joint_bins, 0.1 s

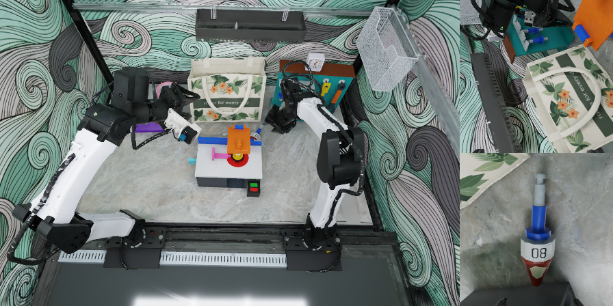R joints 12 108 86 -48 -16 42, 409 -172 130, 27 34 -90, -40 -81 -42, 42. L joints -27 69 86 -48 21 106, 275 97 391, 55 -69 -48, -25 41 -88, 68. Camera -194 -12 931, 51 0 -86, 1 -100 1

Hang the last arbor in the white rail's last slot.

130 135 124 143 130 133 111 128 128 128 129 127 129 182
